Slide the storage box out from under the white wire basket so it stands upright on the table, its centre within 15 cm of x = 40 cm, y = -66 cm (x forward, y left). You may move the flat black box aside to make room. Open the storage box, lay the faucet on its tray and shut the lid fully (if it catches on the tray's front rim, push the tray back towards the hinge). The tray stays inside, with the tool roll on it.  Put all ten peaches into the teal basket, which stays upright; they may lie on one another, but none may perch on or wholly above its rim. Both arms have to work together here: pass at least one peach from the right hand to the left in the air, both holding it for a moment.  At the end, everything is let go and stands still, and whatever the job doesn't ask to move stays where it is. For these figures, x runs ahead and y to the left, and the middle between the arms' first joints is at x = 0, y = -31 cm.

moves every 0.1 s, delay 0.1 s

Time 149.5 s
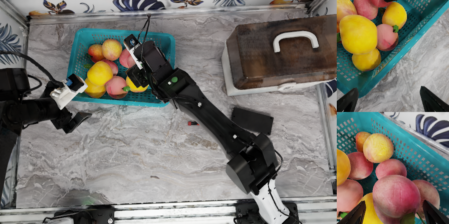C579 R475667324454570555577501564081 L431657285539587530561500421092

R503479496
R502484498
R501495498
R501505499
R501509499
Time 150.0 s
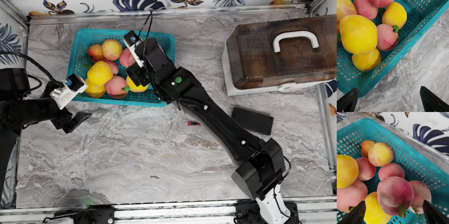C579 R475660323452567556577501564081 L431657285539587530561500421092

R500507500
R499506501
R499505501
R499505501
R499505501
R499505501
R500505501
R499504501
R499504501
R499504501
R499503501
R499501500
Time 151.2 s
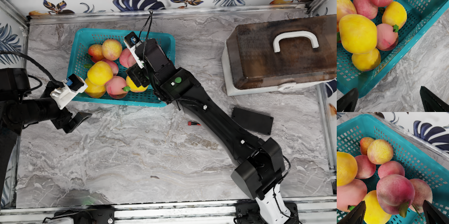C579 R476661322453569556577501564081 L431657285539587529561499421092

R500499501
R499497500
R499497500
R512494493501500500513
R524491485501500500513
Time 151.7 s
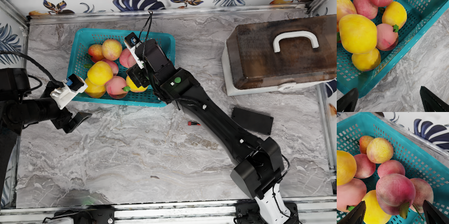C579 R476662322453569555577501564084 L431657285539587529561499421092

R526489483501500500507
R528471483504499503500
R525458486507499505500
R526459483507498505500
R522464485507498504500
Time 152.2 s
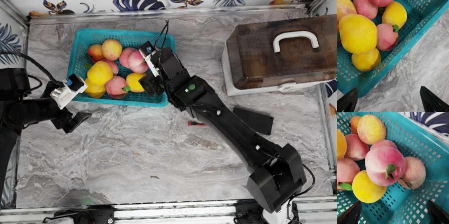C579 R488665316457573553578501562093 L431657285539587529561499421092

R518472487506497503500
R514478488505497502500
R511481489504497502500
R510481490504498502500
R508480491505498503500
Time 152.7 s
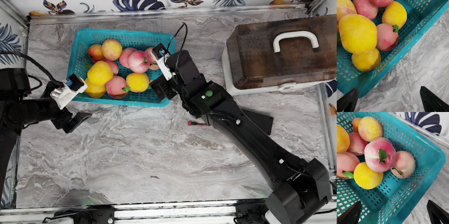C579 R495661312456572554578501562093 L431657285539587529561499421092

R508480492505498503500
R508480492505498502500
R508480493505498502500
R506481493505498502500
R504482494504498502500
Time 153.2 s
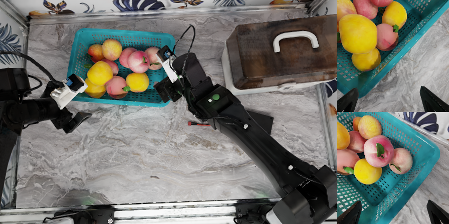C579 R498659310456572554578502562093 L431657285539587529561499421092

R502483496504498502500
R501484496504498502500
R501485496504498502500
R501484496504498502500
R501485498504498502500
